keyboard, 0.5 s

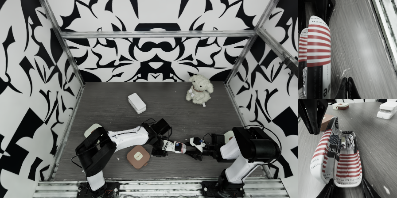R 219 868 332, -91 35 24, 26 1 97, 43. L 98 828 288, 48 87 -15, -26 -3 -96, 0. Camera 885, 1 78 63, 100 -1 0

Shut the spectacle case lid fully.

R> x43 L> d11 r8 w38
